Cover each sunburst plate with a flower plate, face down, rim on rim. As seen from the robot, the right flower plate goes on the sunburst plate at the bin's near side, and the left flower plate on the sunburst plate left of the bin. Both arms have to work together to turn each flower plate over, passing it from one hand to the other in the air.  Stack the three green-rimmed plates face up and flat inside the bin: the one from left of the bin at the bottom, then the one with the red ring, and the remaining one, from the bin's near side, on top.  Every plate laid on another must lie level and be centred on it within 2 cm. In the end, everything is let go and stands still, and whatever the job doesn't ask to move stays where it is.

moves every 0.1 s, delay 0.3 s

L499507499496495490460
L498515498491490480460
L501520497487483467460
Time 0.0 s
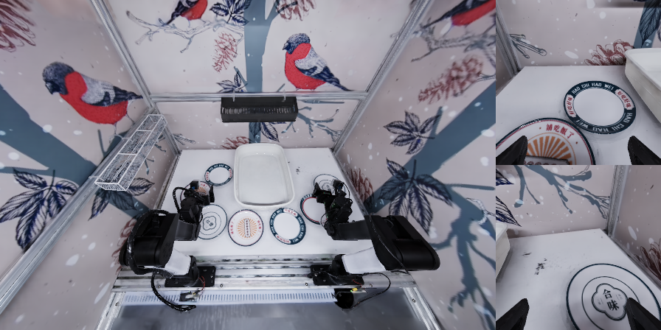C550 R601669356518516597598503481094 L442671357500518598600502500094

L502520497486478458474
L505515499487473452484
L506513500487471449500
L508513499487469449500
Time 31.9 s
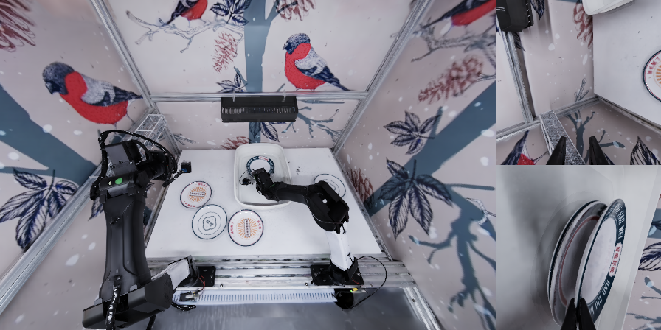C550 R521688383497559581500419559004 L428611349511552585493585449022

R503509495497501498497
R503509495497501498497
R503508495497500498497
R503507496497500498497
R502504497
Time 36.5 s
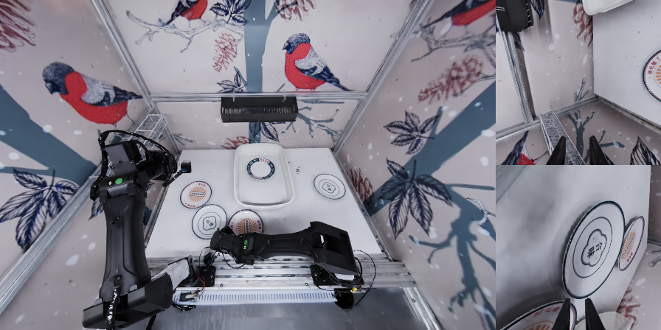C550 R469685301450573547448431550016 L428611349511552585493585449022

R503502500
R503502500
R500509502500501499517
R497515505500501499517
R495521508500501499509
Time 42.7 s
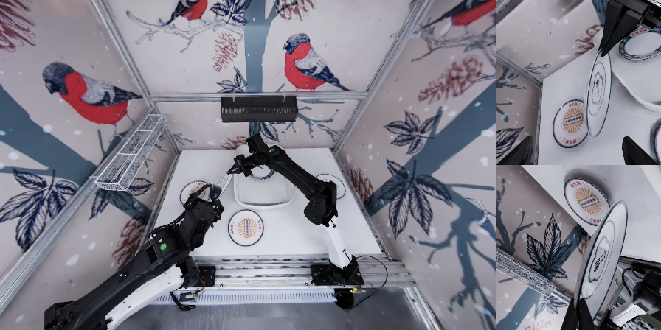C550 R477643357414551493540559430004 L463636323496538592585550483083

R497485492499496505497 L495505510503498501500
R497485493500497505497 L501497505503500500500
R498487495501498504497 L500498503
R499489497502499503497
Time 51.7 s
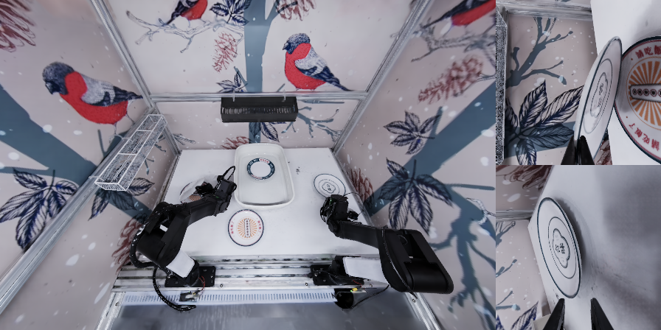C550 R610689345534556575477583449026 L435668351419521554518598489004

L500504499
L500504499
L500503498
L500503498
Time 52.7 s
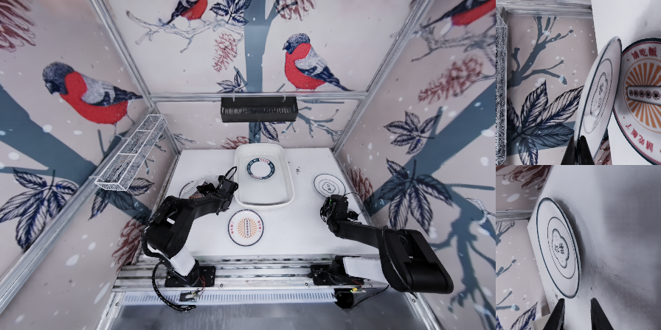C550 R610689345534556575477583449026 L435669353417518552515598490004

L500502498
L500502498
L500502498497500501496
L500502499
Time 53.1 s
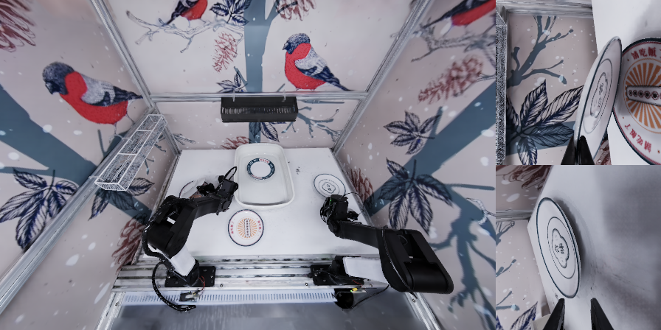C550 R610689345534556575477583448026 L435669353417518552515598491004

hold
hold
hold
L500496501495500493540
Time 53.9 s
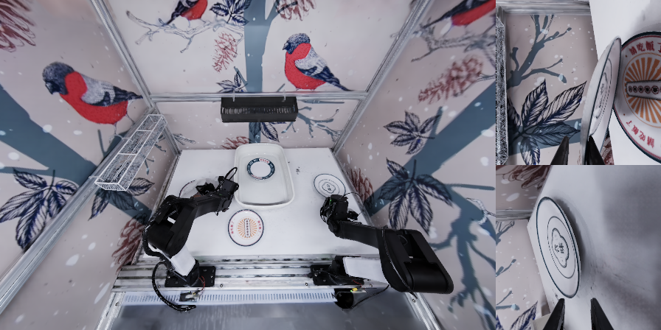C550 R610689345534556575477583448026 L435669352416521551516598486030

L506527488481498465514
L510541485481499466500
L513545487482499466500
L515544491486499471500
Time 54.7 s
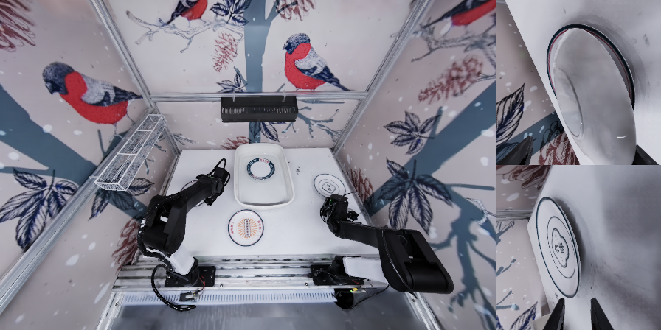C550 R610689345534556575478583448026 L437681349439574530562567460083

L508516500502500495500
L506511501502500495500
L505508501502500496500
L505506501502501496500
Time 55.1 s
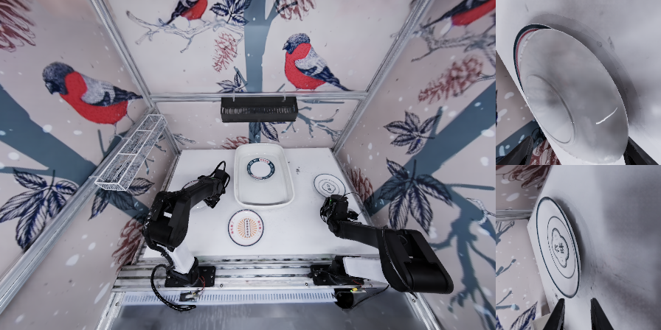C550 R610689345534556575478583448026 L439689348446580526568560457083

L505506500501501497500
L505506500501501497500
L504505500501501497500
L504504500
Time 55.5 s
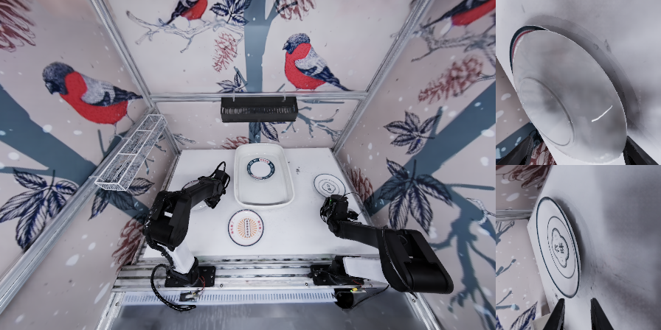C550 R610689345534556575478583448026 L440690348447580526569559458083

L503502500
L502500501
hold
hold
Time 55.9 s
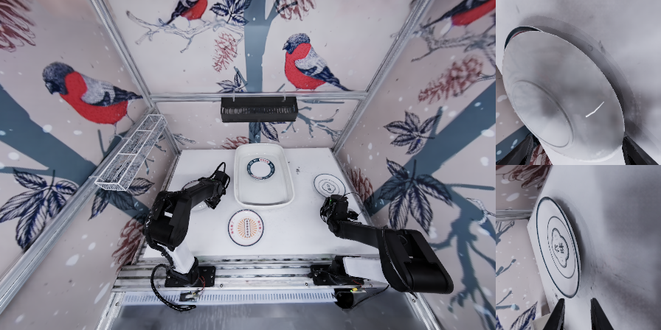C550 R610689345534556575478583448026 L440691348448581527570558458083

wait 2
R506506509 L496497501501499500500
R512512517 L493496504501497500500
R513513523 L491495505502497500500
R509506527503499500500 L491494506502496500500
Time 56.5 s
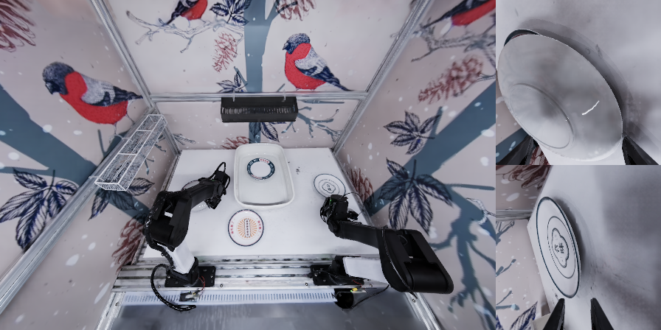C550 R610689345534556575478583448026 L441691348449582527570558458083

R505496525506498499500 L490493508503496499500
R503496520505498499500 L490491509503496499500
R502496513504499500500 L490490511504496500500
R501496509504499500500 L489489512504496500500
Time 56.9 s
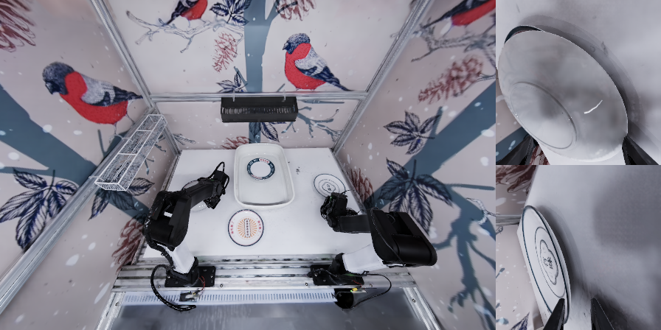C550 R614695349535560572477580445026 L440691348449582527571558459083

R500496507503499500500 L492490510504497500500
R500497505 L493491509503497501500
R500498505 L495492508503498501500
R500498505 L495492508503498501500
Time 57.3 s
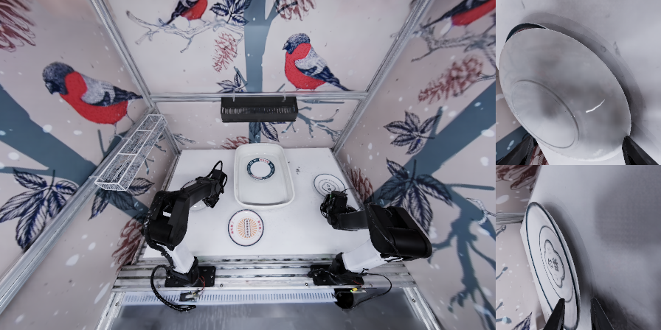C550 R614695352534558574477581447026 L438691349449582526572557461083

R500498504 L495492508503498501500
R500497503 L495493508503498501500
R500497502 L496493507
L497496504
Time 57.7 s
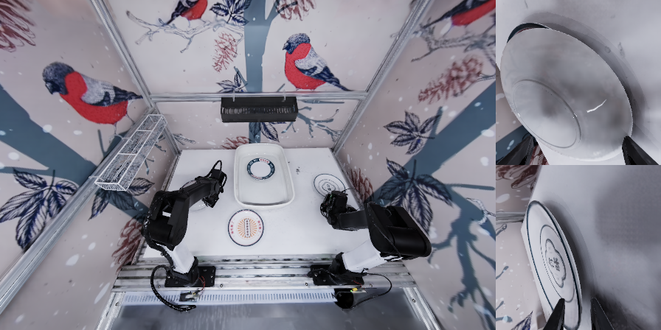C550 R614695352534558574478582447026 L438691349449582526573557462083

L498498501
hold
hold
hold
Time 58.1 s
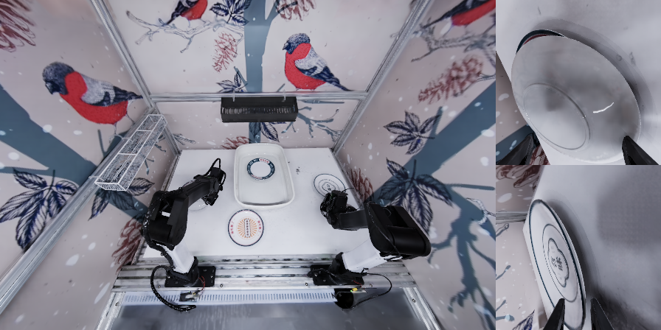C550 R614695353534557575478582448026 L437689351449581528573558465083

hold
hold
R500500500500500500474 L503498498
R500500501500500500474 L505494496
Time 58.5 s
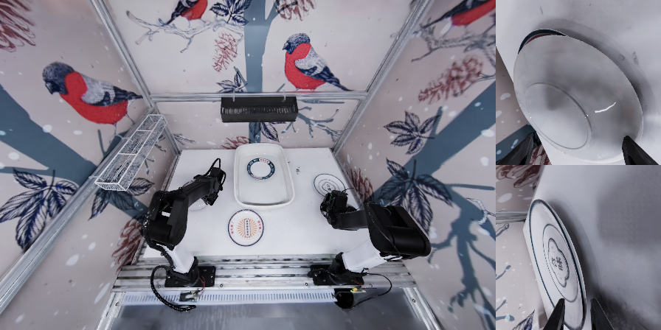C550 R614695353534557575478582448026 L437689351448581528573559465083

R500500498498500500492 L510488494
R500500495496500500500 L513482493
R494488492495497499500 L516474492
R488477489495494499500 L517467490
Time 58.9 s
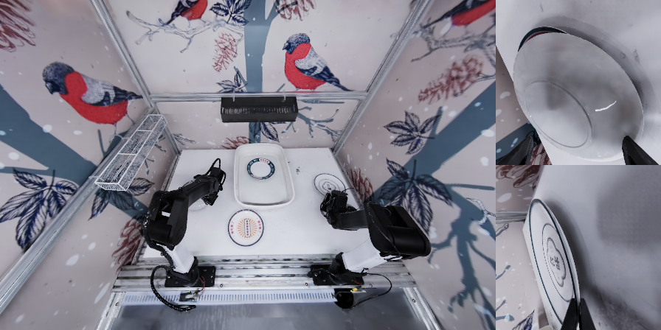C550 R614695353534557575478582448004 L436688351448581527573559465083

R472458490499486497497 L513464485499500500500
R459445494503479496497 L508465479497500500500
R443434496511469493497 L510464473498502498500
R436428497517464490497 L514462469501504495500
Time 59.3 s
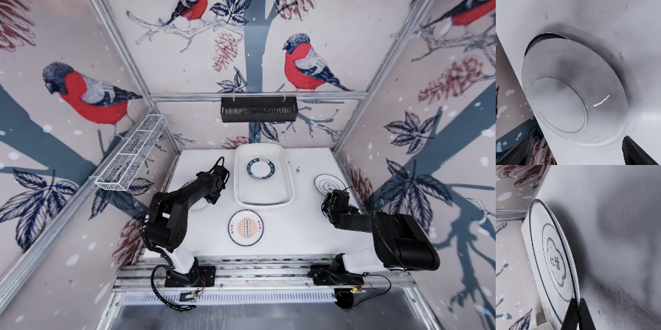C550 R613690351532559574480581445004 L441682350448581527573559465083

R432428494526459485497 L521461462505507491500
R429430491533456481497 L526463456507509488500
R431446484535455477497 L525471447506511487500
R431455480536455474497 L524478442504513487500
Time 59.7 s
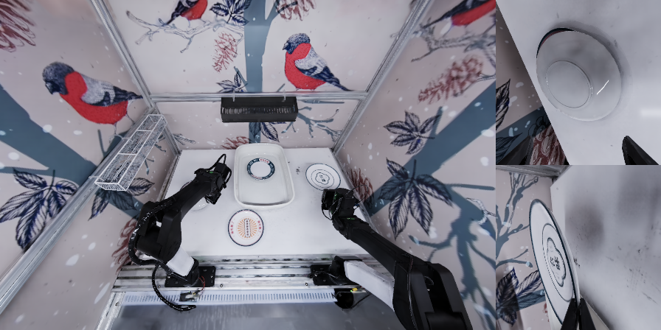C550 R597668350512545589501589455004 L445671345450581530573558465083

R432465476536455472497 L522483441503513487500
R433469473536454471497 L521483442504514487500
R436473470537454471497 L522484444504514486500
R437477468537454472497 L522485445504515486500
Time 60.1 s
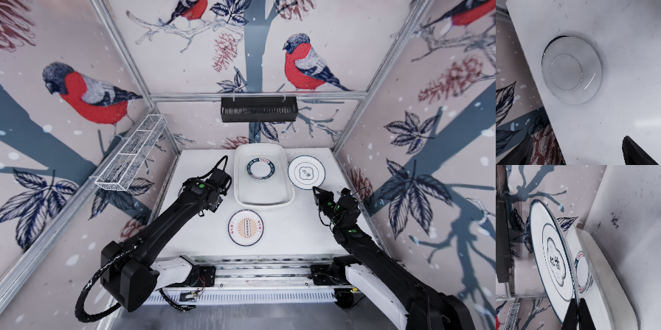C550 R577656345477522595533593487004 L452657330464581546575554463083

R438480466539454473497 L526486449505516483500
R440482464541454475497 L529488451506517481500
R444481463545456478497 L535487458508515478500
R447478464548457482497 L538486465510513476500
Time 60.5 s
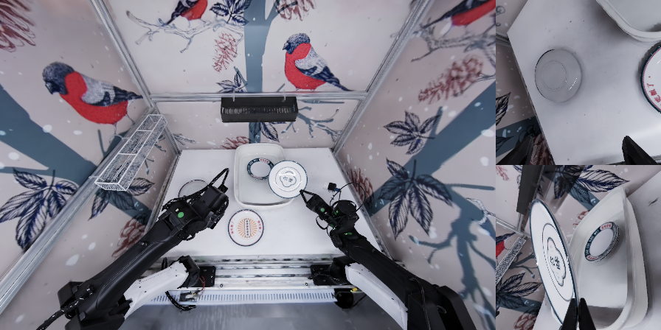C550 R559654338441511580554579529004 L460647314486579559576547455083

R451476465550459487497 L539484477513506476500
R454475468551460491497 L540483486515501476500
R460478471546465495497 L542484493516498476500
R465483473540469498497 L544486497516497477500
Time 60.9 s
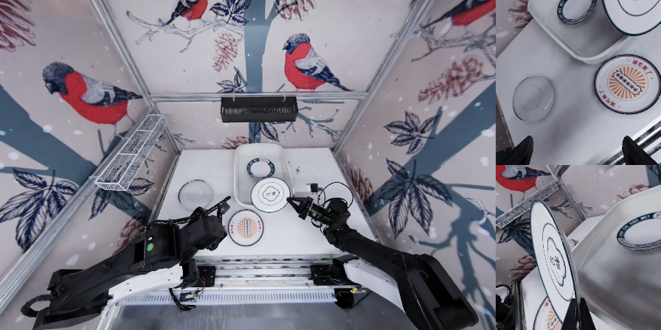C550 R543656329414508551547551572004 L473640299520572567573535441083

R471488479530476500497 L543493502513498482500
R475493485521481501497 L541498504511500486500
R485494491513488501497 L533502508508501490500
R492494494508493501497 L527505511506503494500
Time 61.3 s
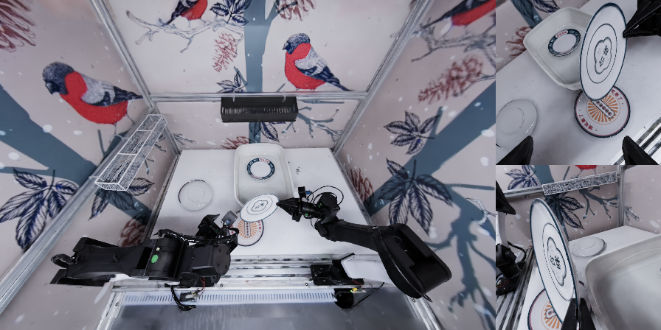C550 R530654322402501520520517597004 L485636295536557574576528441083

R497494495505496501497 L516509515505501498500
R498496496502497501497 L510513516503501500500
R498496497 L509511509501503501500
R498496497 L509507502500505500500
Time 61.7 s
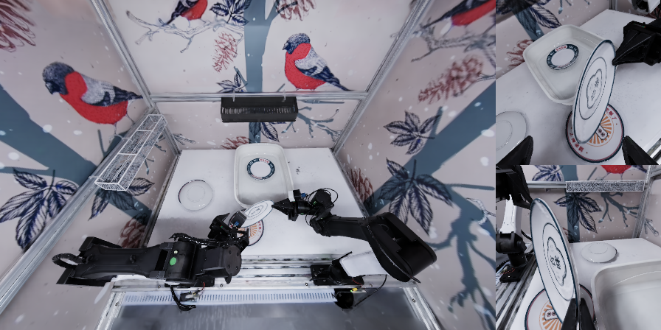C550 R526653320400500508508504600004 L493638298538548579580526445083

R498497498 L510503497500506499500
R498498498 L509504496500505499500
L507505496499505500500
L507505496499504500500
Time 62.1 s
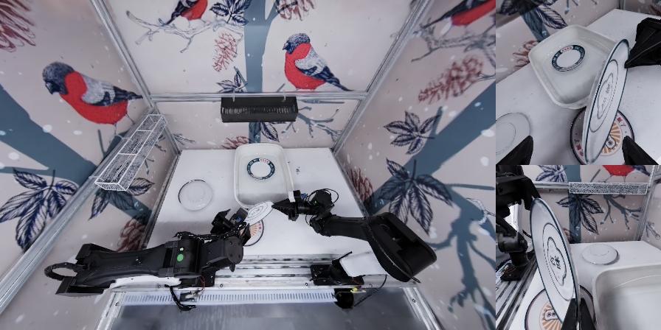C550 R526652319400499506506501600004 L493640302536546581581528448083

L505504497499504500500
L504503498
L502501499
hold
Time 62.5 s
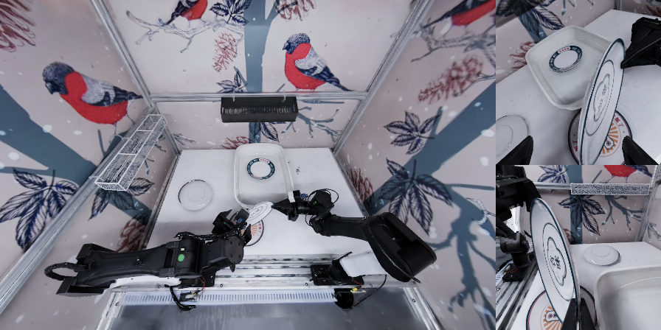C550 R525652319400499505505502600004 L494640302537547580579528446083

hold
hold
hold
L496502501499499496460
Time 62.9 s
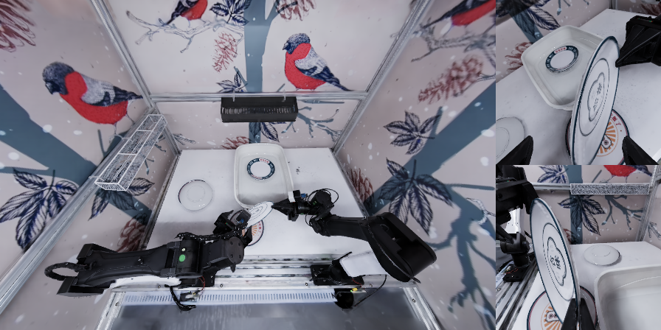C550 R525652319400499505505502600004 L495641301539547579578528444083

L493504502497498493460
L494504502497498494460
L497501502498498496460
L501500501498499497466
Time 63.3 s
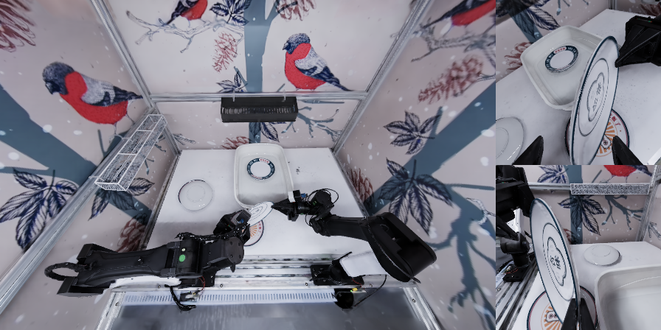C550 R525652319400499505505502600004 L495642301540547579578528444054

L501501501498499498488
hold
hold
hold
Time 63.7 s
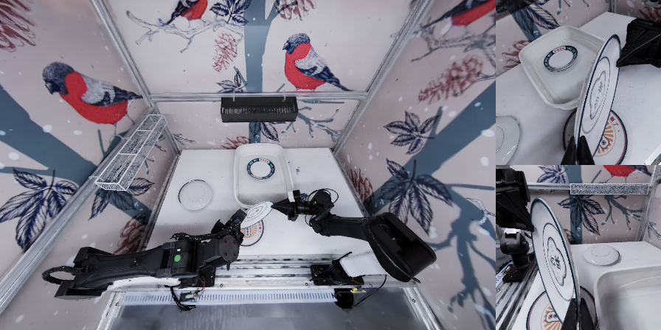C550 R525652319400499506506502600004 L494642301542547578579523444004

hold
R501500500501500500521
R502500500501500500521
R511500499501500500515
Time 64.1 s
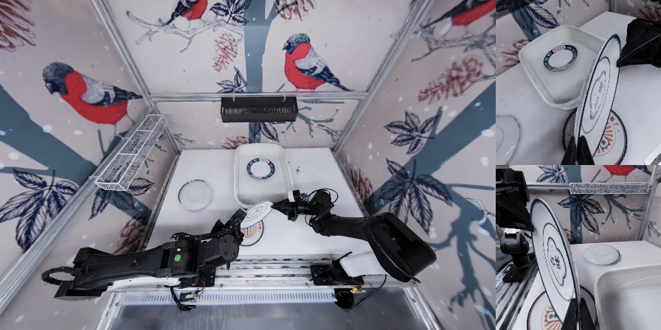C550 R525652319400499506506503600004 L494642302541547578579523444004

R520502498 L499497500
R530505497503500498500 L494498499502499501496
R534512492505499496500 L490499498503499504496
R533520497513505490500 L481501491508500513497
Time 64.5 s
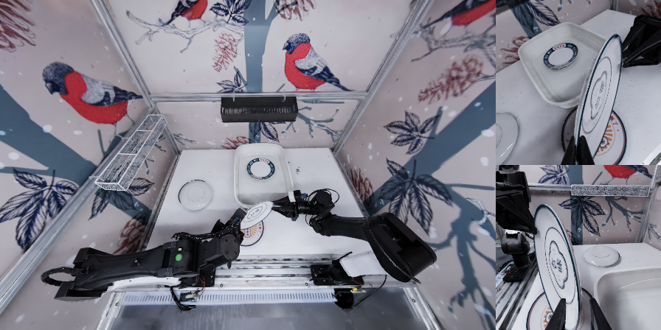C550 R526651319400498505505500600023 L494643302541548578580522445004

R530525505520512484500 L473502485513500522496
R528524509527516479500 L482500479521504529497
R528526512529519475500 L492496478527506532497
R529524515530519470500 L504491479531509528497
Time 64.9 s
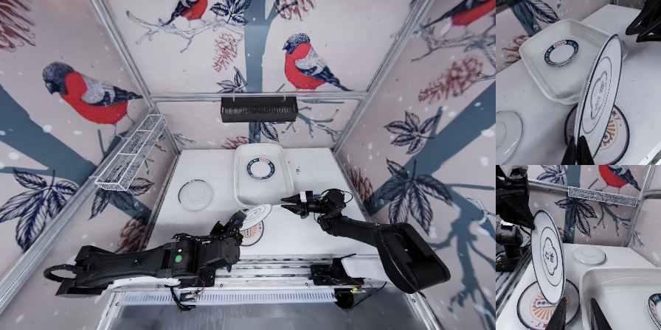C550 R537649321401499511511484598023 L492645299539550578578528443004

R530521518530520466500 L510486479533511523496
R532518517530518462500 L500479486531511513497
R533519516528517459500 L491472492530511505497
R534517514525516458500 L473475508522507495497
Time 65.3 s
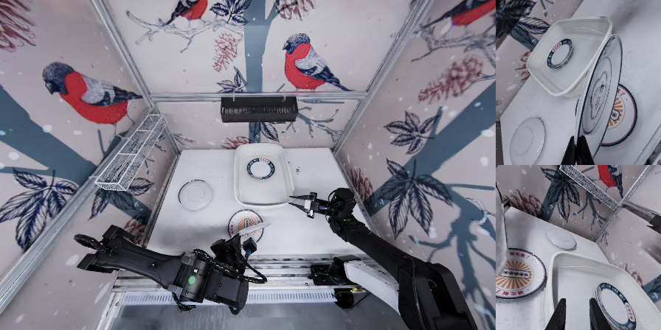C550 R545648325406510531521444580023 L493650288535546581554561442004

R533514513523514458500 L458483521517503490497
R531509511519512462500 L451495530511498489497
R528506509516511465500 L454501531509495491497
R522502507512508474500 L468506526512492501497
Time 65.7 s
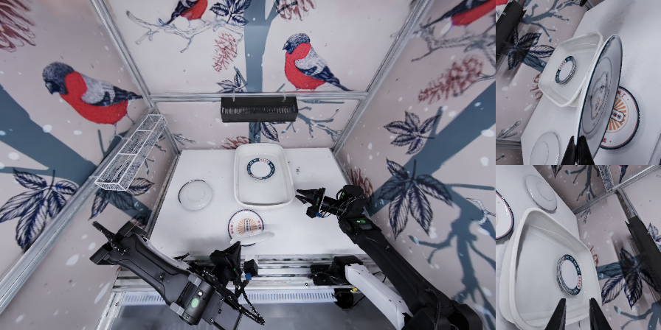C550 R553645330420524555507413549023 L492649283544534583546571447004

R516499504509506481500 L479509522514490511497
R510502502503504488500 L494505516516491520497
R506507500499503492500 L506502511517493526497
R504509500497502495500 L515500505516496528497
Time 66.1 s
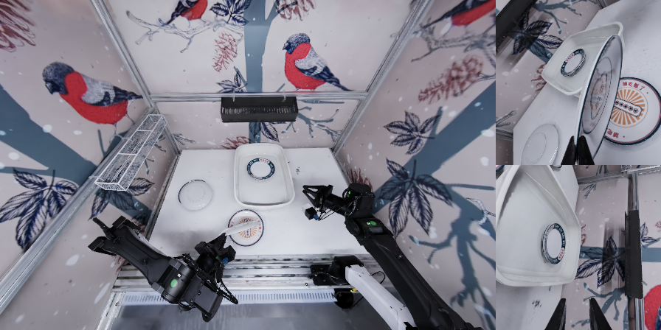C550 R560641334434531568484405528023 L479653292542530586556566449004

R503510499496501497500 L519499503515497527497
R502509499496501498500 L515492502512500517497
R501508499496501498500 L509487502509501508497
R501507499497501499500 L503484502507502503497
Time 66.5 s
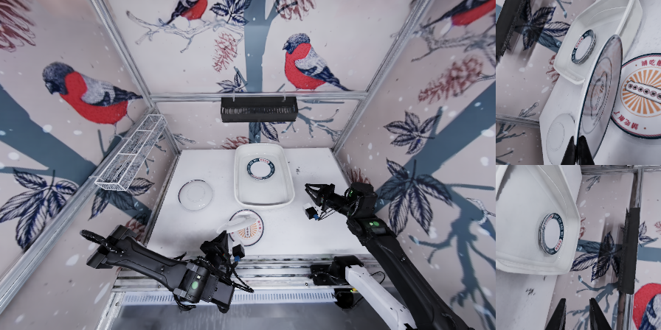C550 R562640334438533572478405524023 L480658295526530592542582462004

R500505499 L500484502507501503497
R500503499 L500484503507501503497
R500502500 L500485503507501504497
R500502500 L499487503507501504497
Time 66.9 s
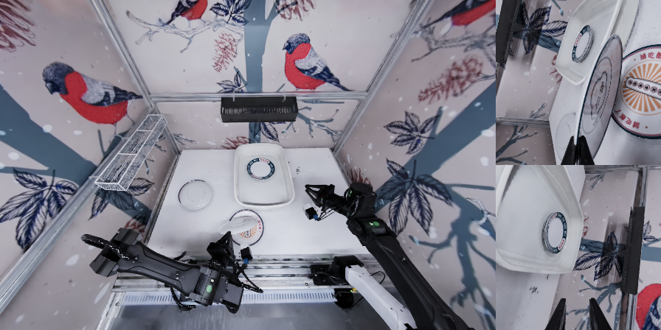C550 R562641334439535571477406526023 L483660294522530593535587464004

L498489503507501503497
L498492502505501503497
L499496501503501502497
hold
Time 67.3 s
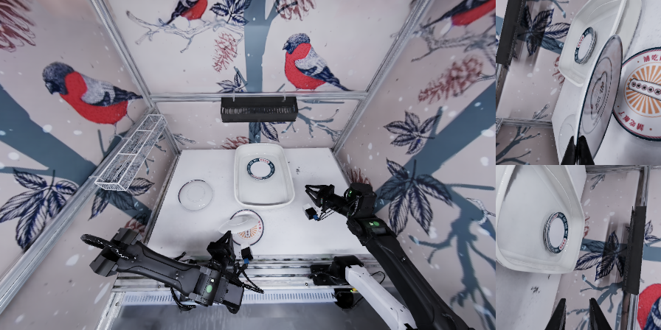C550 R563642334440536571477407527023 L483657295523527594533588466004

hold
hold
hold
hold
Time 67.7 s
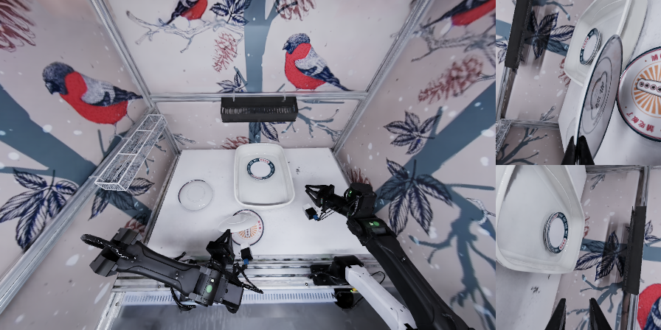C550 R563642334440536571477407527023 L483656295523524594531590470004

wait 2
L507506501501498504497
L514511503502496509497
L520515505503494513497
L524516505503494514497
L524515504503495513497
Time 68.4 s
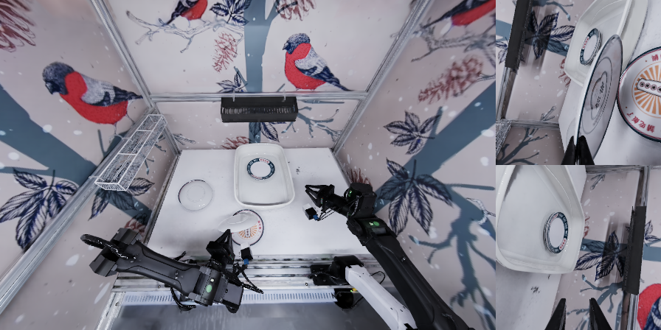C550 R563642334440536571477407527023 L483656295522524595530591470004

L523514505503495512497
L522515505503495513497
L519515505503495513497
L514514504503497511497
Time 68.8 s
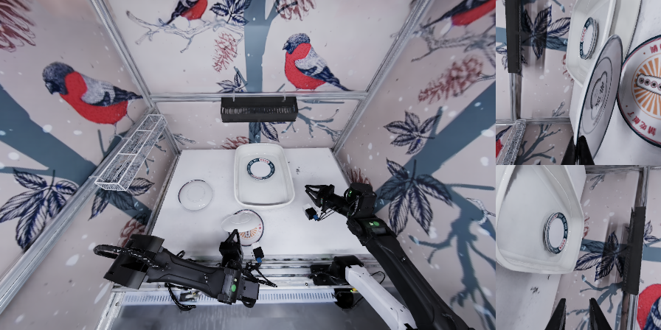C550 R562642334439535571477406527023 L490662297511523597514596476004

L509512503502498509497
L503509502502498507497
L502508501501499505497
L500505501501499504497
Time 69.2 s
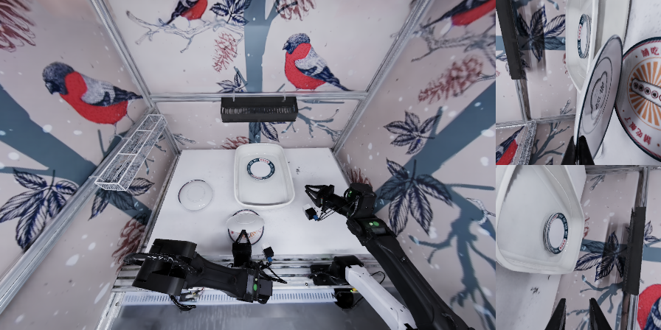C550 R562642334439535571477406527023 L497666298504521598502598479004

L497503502500499503497
L497503501
L497503501
L497503501
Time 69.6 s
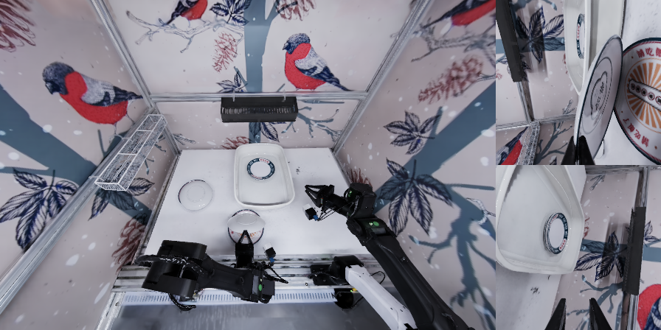C550 R562642334439535571477406527023 L498668298503520598499598480004

L497503501
L497503501
L497502501
L497502501
L497502501
L498502500
